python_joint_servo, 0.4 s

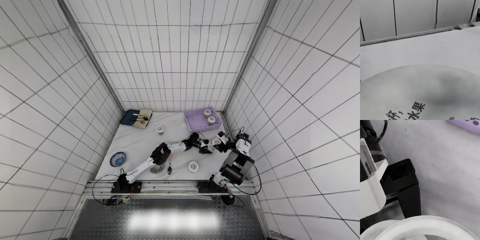R joints -40 87 57 -55 -50 -83, 282 -370 127, 51 56 -65, 72 -70 -3, 70. L joints -56 170 134 19 52 14, 272 -337 25, -33 -93 -17, -94 34 -1, 50. Camera -127 -78 901, 64 0 -77, 0 -100 0
right.servo_j([-0.691, 1.516, 0.990, -0.964, -0.868, -1.441])
right.gripper.move(0.070)
left.servo_j([-0.978, 2.959, 2.336, 0.332, 0.916, 0.246])
left.gripper.move(0.050)

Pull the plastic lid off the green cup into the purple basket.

right.servo_j([-0.474, 1.480, 1.027, -0.516, -0.703, -0.738])
right.gripper.move(0.065)
left.servo_j([-0.978, 2.952, 2.337, 0.309, 0.909, 0.234])
left.gripper.move(0.046)
